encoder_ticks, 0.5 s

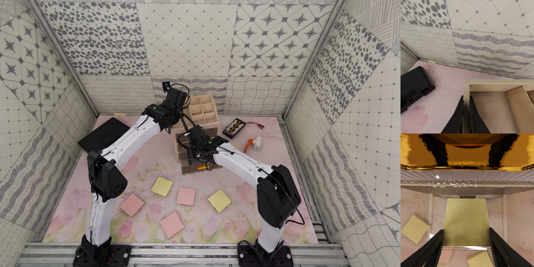R joints 39 102 83 -43 13 22, 361 -60 137, 48 11 -87, 22 -98 0, 74. L joints -34 125 129 -44 -40 -27, 530 79 273, 83 19 -52, 22 -97 -1, 9. Camera -114 -55 872, 64 0 -77, 0 -100 1
2495,3203,2987,1555,2198,2304,74,1660,3467,3512,1543,1594,1737,9

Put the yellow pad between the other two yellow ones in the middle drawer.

2495,3200,2988,1552,2197,2304,93,1657,3466,3512,1543,1593,1738,3
